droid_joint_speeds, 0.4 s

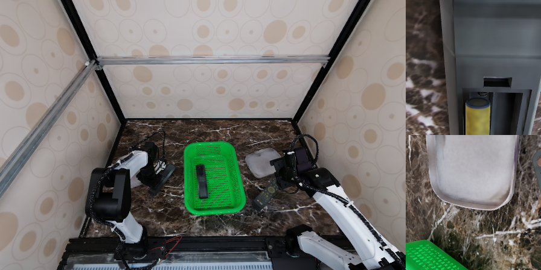R joints 16 55 51 -51 7 86, 253 -255 191, 58 4 -81, -77 -29 -57, 72. L joints -3 96 58 -55 -3 25, 262 299 47, -5 6 -100, -48 -87 -2, 9. Camera -129 65 881, 65 -1 -76, -1 -100 1

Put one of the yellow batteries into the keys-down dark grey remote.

[0.00, 0.00, 0.00, 0.00, 0.00, 0.00, 0.23, 0.01, 0.00, 0.00, 0.00, 0.00, 0.01, 1.00]
